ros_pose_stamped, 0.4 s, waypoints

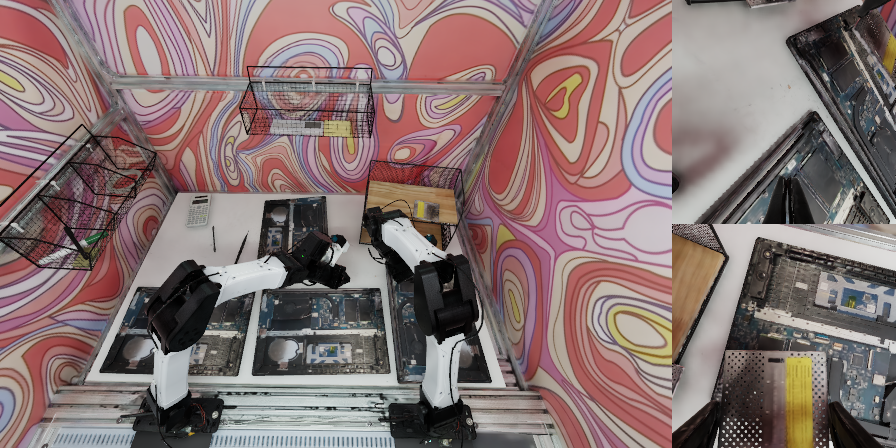R 376 -278 92, 10 -51 -85, -98 -22 2, 78. L 342 -96 74, 21 -68 -71, -54 -68 49, 0. Camera -85 -71 846, 64 1 -77, 2 -100 1
right_pose: {position: {x: 0.3756, y: -0.2776, z: 0.0920}, orientation: {x: 0.752, y: -0.601, z: 0.206, w: 0.175}}
right_gripper: {position: 0.0780}
left_pose: {position: {x: 0.3418, y: -0.0964, z: 0.0737}, orientation: {x: 0.894, y: -0.230, z: 0.201, w: 0.327}}
left_gripper: {position: 0.0000}

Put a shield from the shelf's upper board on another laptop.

right_pose: {position: {x: 0.3698, y: -0.2920, z: 0.0671}, orientation: {x: 0.683, y: -0.671, z: 0.208, w: 0.200}}
right_gripper: {position: 0.0682}
left_pose: {position: {x: 0.3233, y: -0.1182, z: 0.0801}, orientation: {x: 0.905, y: -0.118, z: 0.211, w: 0.350}}
